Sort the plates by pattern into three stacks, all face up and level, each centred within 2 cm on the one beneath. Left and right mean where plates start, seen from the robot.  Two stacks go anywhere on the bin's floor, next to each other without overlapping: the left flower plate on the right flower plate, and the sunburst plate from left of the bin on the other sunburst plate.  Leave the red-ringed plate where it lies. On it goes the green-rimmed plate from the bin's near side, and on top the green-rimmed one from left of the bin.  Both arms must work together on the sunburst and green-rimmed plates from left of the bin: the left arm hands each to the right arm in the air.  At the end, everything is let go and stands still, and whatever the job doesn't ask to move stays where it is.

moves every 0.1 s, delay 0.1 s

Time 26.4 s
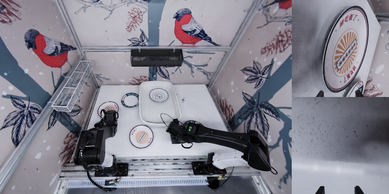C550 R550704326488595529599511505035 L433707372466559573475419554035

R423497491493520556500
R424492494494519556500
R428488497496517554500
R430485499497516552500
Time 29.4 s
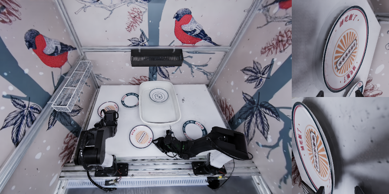C550 R517718325430561538553579470034 L433707372466559573475419554035

R494507505
R496507505
R493506506499500497500
R489505509499500496500
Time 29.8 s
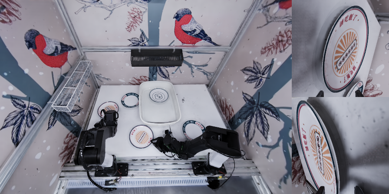C550 R514718326428558539550582471034 L433707372466559573475419554035

R485505510499500496500
R486505511499500496500
R491506509499500496500
R495506508499500496500
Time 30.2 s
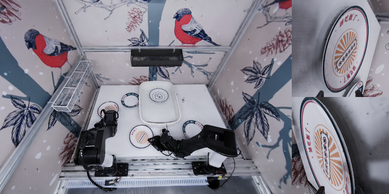C550 R509717328428558539550582471034 L433707372466559573475419554035

R498506506500500496466
R499505506500500496466
R499502506500500497487
R499500506
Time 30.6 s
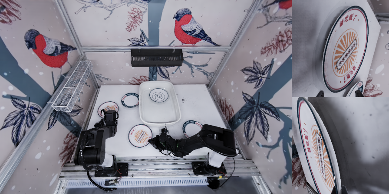C550 R509718328429559538551581470004 L433707372466559573475419554035

R497497500
R495494494
R490482481
R485470469
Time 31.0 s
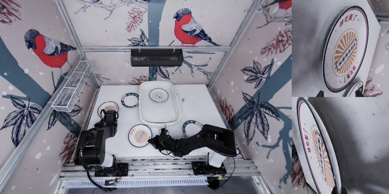C550 R508717326430560538553580470004 L433707372466559573475419554035

R485452467
R488437476501504502497
R501429503501506502497
R514431520501506499497
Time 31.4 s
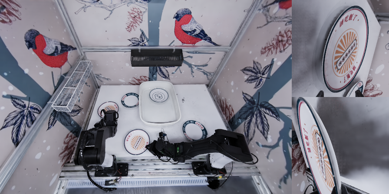C550 R504702314428560534554580473004 L433707372466559573475419554035

R529441540500504495497
R538449554499501493497
R543460560498497491497
R543466559497492491497
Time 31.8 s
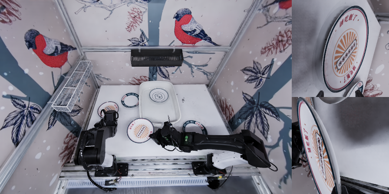C550 R514685331433563539553578467004 L433707372466559573475419554035

R540473556497488491497
R538476555497486492497
R534486556497484492497
R532496557496483491497
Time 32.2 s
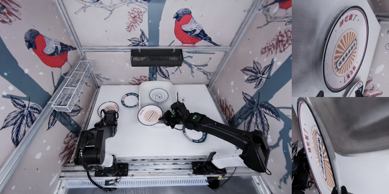C550 R529678355438570536560571464004 L433707372466559573475419554035

R527510555495483491497
R522518553495483492497
R509528539496484493497
R500535528497485495497
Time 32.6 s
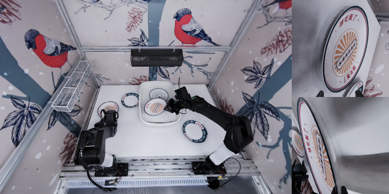C550 R539685376444579526571561465004 L433707372466559573475419554035

R494528514498488497497
R489517507500491500497
R491501505502494502497
R491491505503496504497
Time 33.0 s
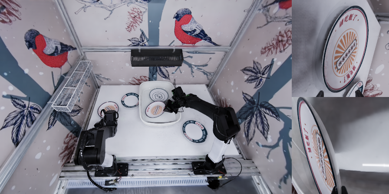C550 R539697379448583518577555467004 L433707372466559573475419554035

R492489505503496504497
R492489504502496504497
R492490504502497504497
R492490504502497504497
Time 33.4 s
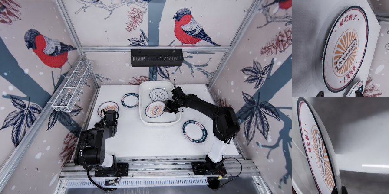C550 R539696379447583518577556469004 L433707372466559573475419554035

R493492503501497504497
R495495502501498503497
R497498500
R500501500
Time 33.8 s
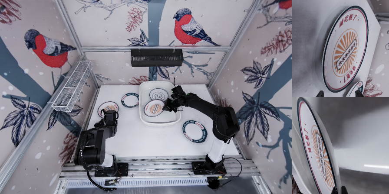C550 R537694380444581518575559472004 L433707372466559573475419554035

hold
hold
hold
R501502500
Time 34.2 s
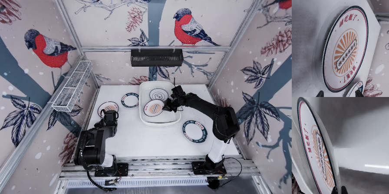C550 R537693380443580519575560472004 L433707372466559573475419554035

R501502499
R501502499
R501512498 L499511500
R500522496 L498523501
R500535494 L497529501
R500542493 L497529499
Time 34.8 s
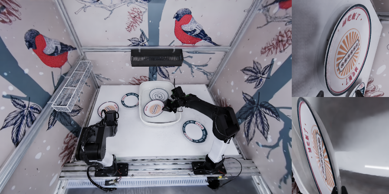C550 R537698379443580518575560472004 L433713374466560572475420555035

R498536496 L497520500
R497526498 L498513502
R496513502 L498507502
R498511500 L498506499
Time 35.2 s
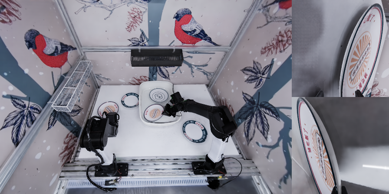C550 R537707378443580518575560472004 L432717375465558574475419553034

R500508498499501499515 L496505502
R501505496498501498515 L494505507497501500500
R503506495498501498530 L493504511497502500500
R504507494497501497519 L494504511497502500500
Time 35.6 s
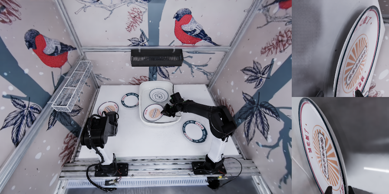C550 R536708379442579520574561474027 L430716379464557574475418551034

R504508494497501497529 L496505506496502500500
R505509494497501497520 L498507503496502500500
R505509494497501497530 L500506500496502500466
R505509493497501497521 L500504498497502500466
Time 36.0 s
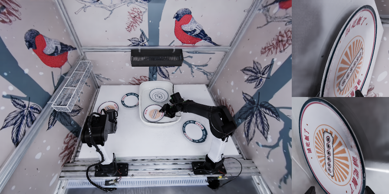C550 R536708379442579520574561474060 L428716382464557574475418551024

R506503493497501498511 L500501498497502500486
R507497493497501498500 L500499498
R510477493499500502500 L503493497498503500500
R513458493500499507500 L507487495499503500500
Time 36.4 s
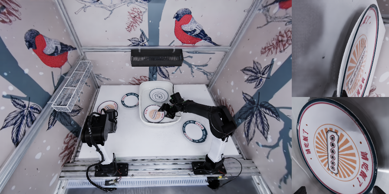C550 R536708378442579519574561473076 L428717382464558573475419553004

R515432493505496518486 L521472492501509500496
R518413496508494526486 L535459490504514501496
R516414495508493525492 L556449488507522502496
R511425491505492521500 L569449485508528502496
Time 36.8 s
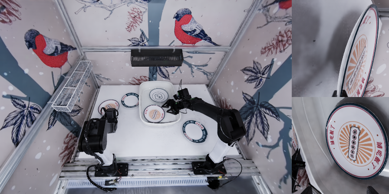C550 R541686380426563524560578480062 L436705380472555578481417552004

R504446490501493514500 L577458482506533502496
R501459490499495508500 L578465480505535502496
R501473490499497504500 L580471480503536502496
R503482491 L582473480502537502496
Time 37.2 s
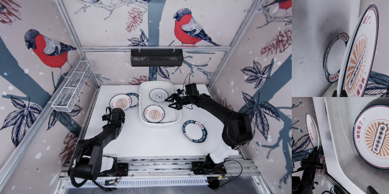C550 R541674380418553520551584485062 L461691376500548588499412548004

R504487492 L585473481502537501496
R504488494 L587467485503537500496
R504488495 L582464490504532499496
R504488495 L576466494504527498496
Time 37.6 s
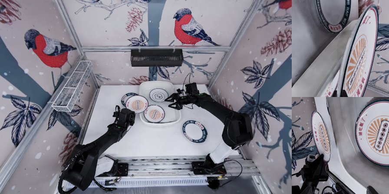C550 R541674379418553519551585484062 L484687371527551582516414548004

R503489496 L556478498503517499496
R503492498 L539487500503510499496
R501497500 L520489501503504499496
L510487502504502498496
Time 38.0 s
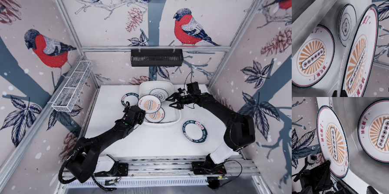C550 R542670378417553520551585485062 L502684369542552574526415545004

R500502500 L505482504505501497496
R500502501 L504481505506500497496
L505481505506501497496
L505481505506501497496
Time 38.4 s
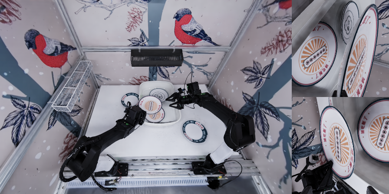C550 R542670377417553520551585485062 L503684369542552574526415545004

L504482504505501497496
L503486503504501497496
L503489501504501498496
L502491500503501498496
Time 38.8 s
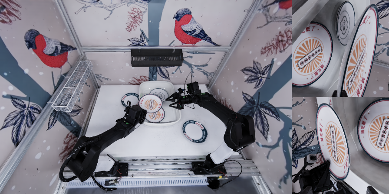C550 R542670377417553520551585485062 L503682370542550575525414544004

L502493500503501499496
L501496500
hold
L500502499
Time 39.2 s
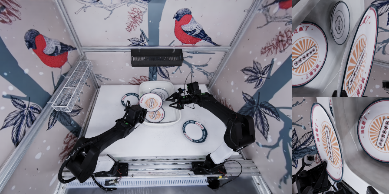C550 R542670377417553520551585485062 L504680370543547577524412541004

L500502499
L500502499
L500502499
L499502499
L499502499
L499502499
L499502499
L499502499
L499503499
L499503499
L499503500
L499503499
R495501502504500499500 L500503500
R490503504508500498500 L499503500
R483509506507500498500 L499503500
